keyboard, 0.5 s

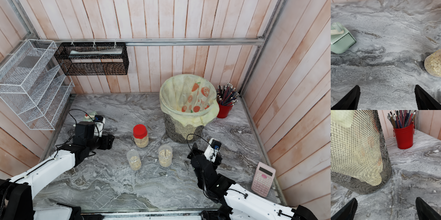R 170 747 389, 14 35 93, 93 28 -25, 89. L -299 765 464, 13 70 70, 99 -2 -16, 81. Camera 885, 0 77 64, 100 1 0

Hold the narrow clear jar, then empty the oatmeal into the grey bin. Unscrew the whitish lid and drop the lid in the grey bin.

R> a129 r6 s52 i9 q16 l2 x1 L> d59 r38 s41 k21 e5 j3 x7
